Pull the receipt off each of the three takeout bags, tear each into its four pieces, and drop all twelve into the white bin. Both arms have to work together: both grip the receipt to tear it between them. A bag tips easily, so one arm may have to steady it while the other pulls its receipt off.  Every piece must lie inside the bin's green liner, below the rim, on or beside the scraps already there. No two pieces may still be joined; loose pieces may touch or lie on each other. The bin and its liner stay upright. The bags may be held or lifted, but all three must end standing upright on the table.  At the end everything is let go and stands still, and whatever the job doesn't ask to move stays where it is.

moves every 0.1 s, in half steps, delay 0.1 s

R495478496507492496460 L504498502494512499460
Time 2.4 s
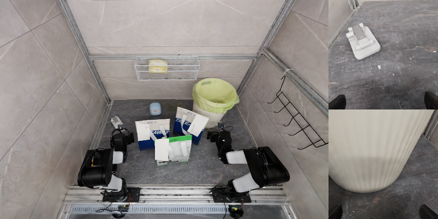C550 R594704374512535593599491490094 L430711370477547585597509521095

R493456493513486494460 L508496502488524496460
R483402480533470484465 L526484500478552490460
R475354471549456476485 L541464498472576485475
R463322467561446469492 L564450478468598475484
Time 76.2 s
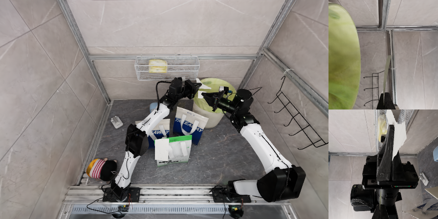C550 R555622380426504567506600502000 L558628404586496551496400500000

R611468594556478439500 L492496491500510500500
R611510594568472427500 L488494484500518500500
R605540578577468419500 L483494480500526500500
R586560557582468420500 L482494486500522500500
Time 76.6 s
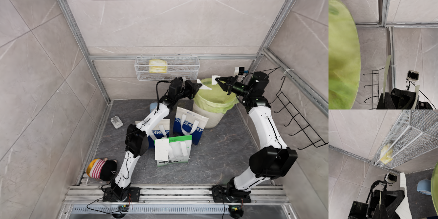C550 R578615401425505566537585536000 L558628403589497546496400500000

R570560551588470421500 L485494488500514500500
R537544524563476446500 L493494488499508498500
R513528501538482467500 L499492487499506498500
R499512487518488484500 L497494488
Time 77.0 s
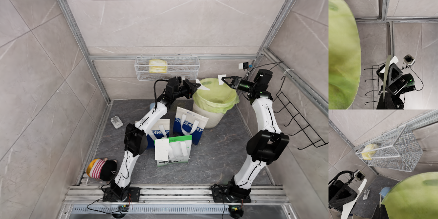C550 R587622409421507561555554564000 L556628403591497542496400500000

R499502484509490492500 L496492490
R501502487502494496500 L497492492
R503502489 L497492495
R502506492 L497496499
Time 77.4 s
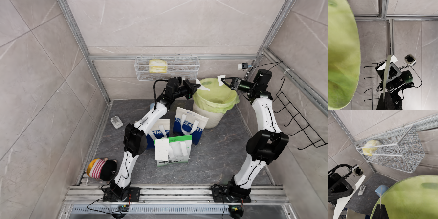C550 R586622408420507559555548569000 L556628402591497540496400501000

R501506494
R503504498
R504502500
L499502503
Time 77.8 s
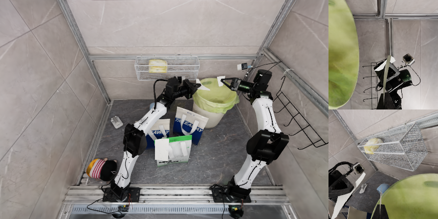C550 R586622407419508558553549569000 L556627401592496540495400500000

L499504503
L499504503
L499504503
L499504503
hold
R498500501500500500540
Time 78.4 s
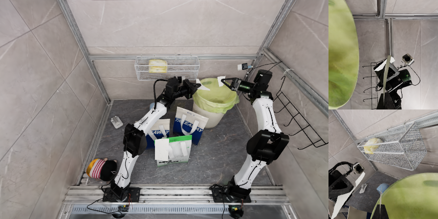C550 R587623407419508558554549569000 L556627401592496540495400500000

R498500501500500500540
R500500500500500500527
hold
hold
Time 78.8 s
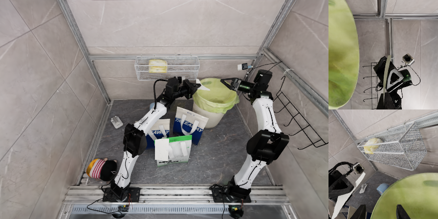C550 R587623407419508558554549569039 L556627401592496540496400500000

hold
hold
R484500486482500513500
R469500472465500527500
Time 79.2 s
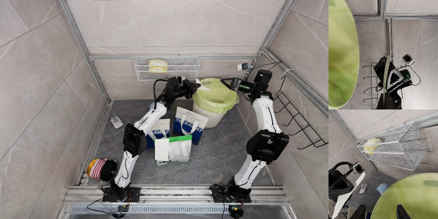C550 R587623407419508558553550568039 L556627401592496540496400500000

R450504451436500549500
R435498430417502564500
R426486416408502572500
R429480413404504577500
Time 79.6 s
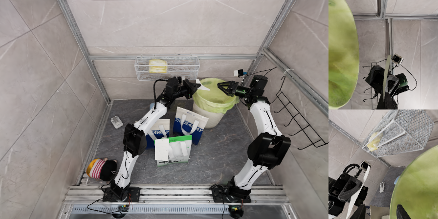C550 R580628400417508555538581545039 L556627401592496540496400500000

R432478437418506565500
R432482463432506557500
R434484504459506535500
R435492529476506522500
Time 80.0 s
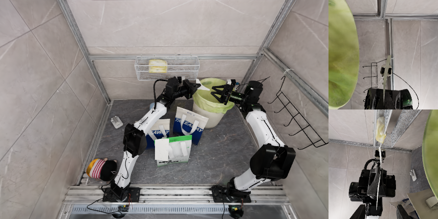C550 R568627390415505552510599507039 L556627401592496540496400500000

R446492538490508511500
R455496545497508507500
R476494537502508503500
R490492522506508501500
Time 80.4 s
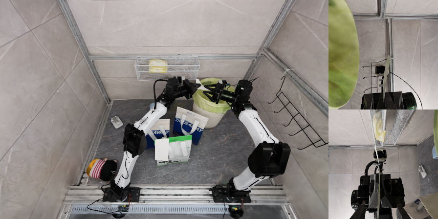C550 R558627394414504552503600497039 L556627401592496540496400500000

R500488514507506500461
R499486510507504500461
R498488508507504500481
R498494508
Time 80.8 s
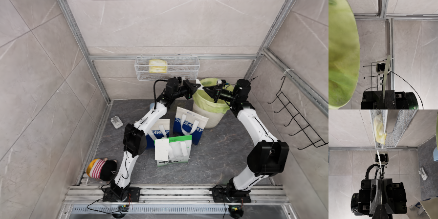C550 R558627395415504553503600498000 L556628401592496540496400501000

R500494507
R500494507
R501494506 L502498499501500502540
R501494506 L503498498501502502540
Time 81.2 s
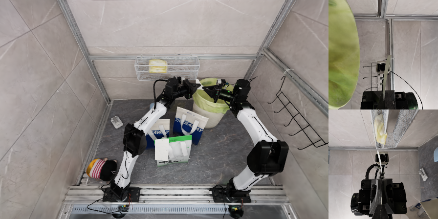C550 R558627395415503553503600499000 L555628402591496540496400501007

R499496503 L503498498500502500527
L503498498
R497504495 L503498498
R498506497
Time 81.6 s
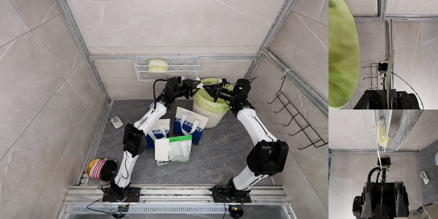C550 R558626396417502556502600500000 L555627402591496541495400500040

R498504497 L503504498
R500506496 L489510493
R503506493 L473514486
R520510502492502498500 L447514476499500503500
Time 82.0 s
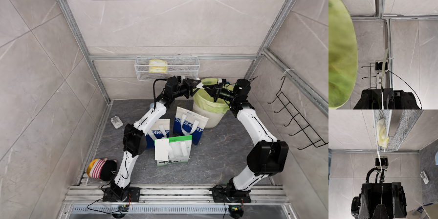C550 R558626396417502555502600500000 L555629401592498540497400502040

R536514508486508497500 L422492466
R589504517482528490500 L444464478532488510500
R638494524480544484500 L478450495558480520500
R654466519509548469500 L527452509586472538500
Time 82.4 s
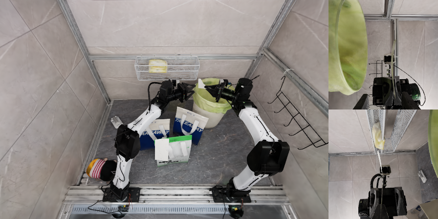C550 R564626398420507559504600494000 L547630398591500542501400498041

R643452510534542453500 L557462516598464554500
R590458507561524436500 L570478522603458566500
R547460511580510424500 L572512533599450575500
R502494525590494413500 L552544541577452570500
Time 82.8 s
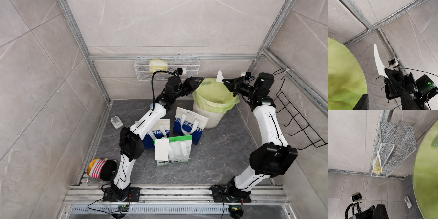C550 R586618401436509576525596509000 L556615396585491551521416451041

R479516542597486406500 L530554545556456559500
R475532546582486416500 L508550540531468542500
R478536540566490428500 L499538532517478527500
R491522520543494452500 L496530524507486515500
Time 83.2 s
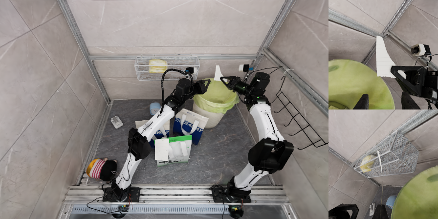C550 R583621408433505574560564549000 L562618399578495563549443434041

R498502504529498470500 L500528519502492511500
R499494498518498484500 L502530518500494507500
R500496496511500491500 L504528514497496507500
R500496496507500496500 L504528514496496505500
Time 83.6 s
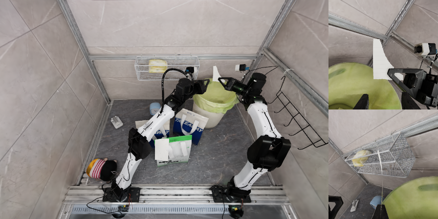C550 R583621409433505574566551556000 L562619400576495565552446434041

L504522510
L500512504
R500502496
R500504496 L499494498
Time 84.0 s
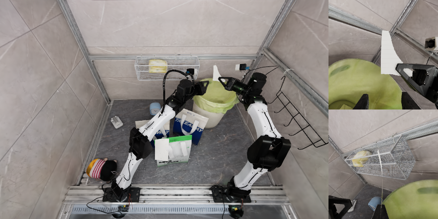C550 R583621409433504574566548557000 L562623402575498566554446436041

R500502496 L499494498
R500498496 L499496498
R500492496 L499494498
R500492496 L499496498
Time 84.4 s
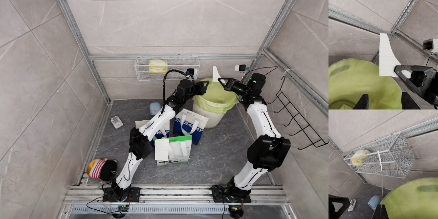C550 R583622409433504574566549557000 L562623402575498566555446436041

R500492496 L499496498
R500492496 L499496498
R500494496 L499496498
R499494498 L499496498
R499498498 L499496498
L499496498
L499496498
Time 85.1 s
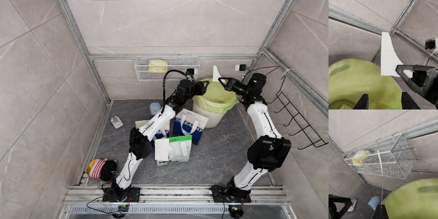C550 R583621409433504574566549557000 L562623402575498566555446436041

R500500500498500501540
R500500500498500501540 L499496498
R500500500498500501528 L499496498
L499496498
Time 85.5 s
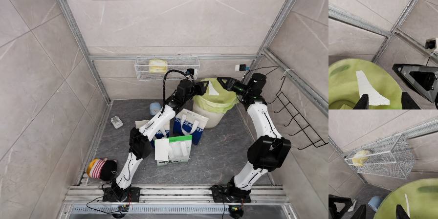C550 R583621409433504574566549557038 L562623402575499566555446436041

L499494498
L499494498
L499494498
R488504481496498498500 L499494498
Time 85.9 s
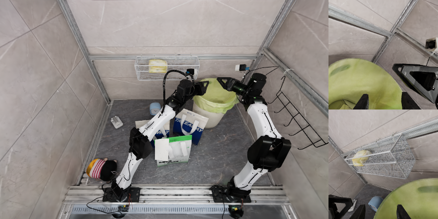C550 R583621409433504574566549557039 L562623402575499566554446436041

R476508461494496494500 L499494498
R447516415492490491500 L499494498
R426524381490486488500 L499494498
R407534363491482486500 L499494498
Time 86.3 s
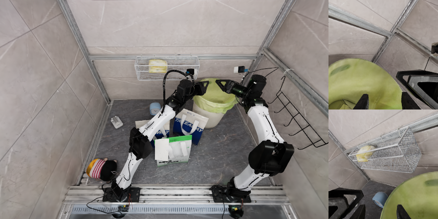C550 R578622401431507572565550557039 L562623402575499566554445436041

R400538360496482486500 L499494498
R395546370499480491500 L499494498
R393550378500478493500 L499494498
R394548384502476499500 L499494498
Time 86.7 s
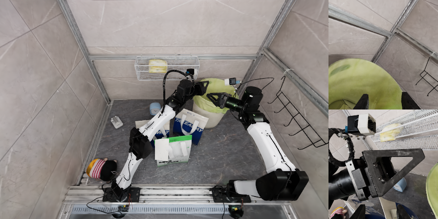C550 R559625375422511561558548566039 L562623402575499566554445436041

R395538386507474503500 L499494498
R400534381506470510500 L499496498
R405528378505468516500 L499494498
R414538377500468519500 L499494498
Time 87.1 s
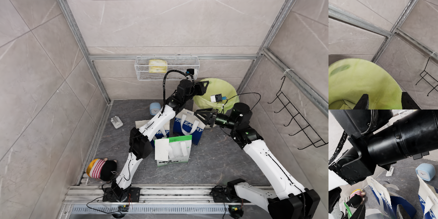C550 R540632351411509545543548576039 L562623402575499566554445436041

R420546376497466518500 L499496498
R429564384492468514500
R437578388490470511500
R446602406489476505500
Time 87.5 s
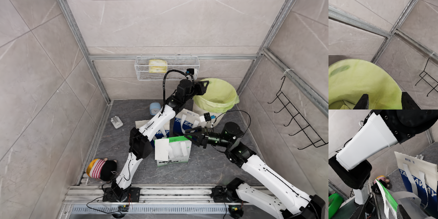C550 R526643327403504523521554582039 L562622402575498566554446436041

R452620419491482501500
R462634443494492494500
R467640459501500490500
R476614484506506491500
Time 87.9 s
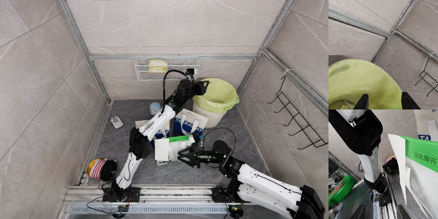C550 R518669309401511507512560579039 L562622402575498566554446436041

R483588499512510493500
R490536511516512499500
R494504513516508507500
R495492515513506506500
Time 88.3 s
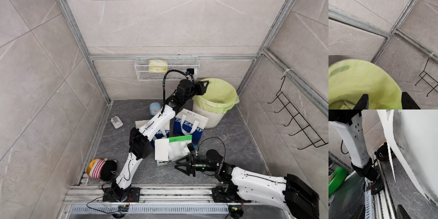C550 R516680307402515509517559579039 L562622401575498566554446436041

R497498511509504504500
R499506510507504500500
R498510508506504499500
R500510507
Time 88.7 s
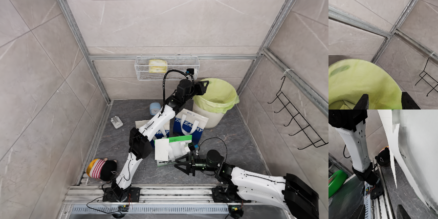C550 R516679308401513511516557581039 L562622401575498566554446436041

R500506504
hold
hold
hold
